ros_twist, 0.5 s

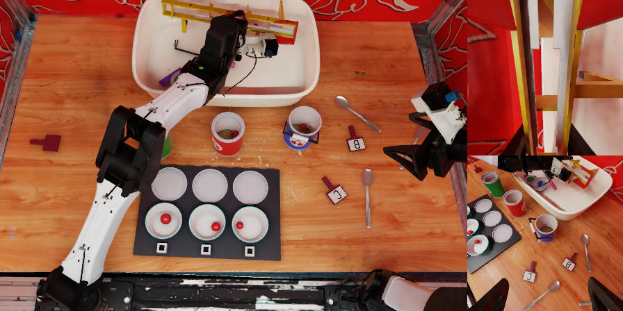R 278 -302 262, 49 59 -64, 77 -64 -2, 81. L 650 -13 119, 92 -27 -26, -27 3 -96, 36. Camera -12 18 860, 38 -3 -93, 1 -100 3

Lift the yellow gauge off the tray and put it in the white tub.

right_twist: {linear: {x: 0.000, y: 0.000, z: 0.000}, angular: {x: 0.00, y: 0.00, z: 0.00}}
right_gripper: {position: 0.088}
left_twist: {linear: {x: 0.002, y: -0.001, z: 0.000}, angular: {x: 0.00, y: -0.01, z: 0.00}}
left_gripper: {position: 0.064}
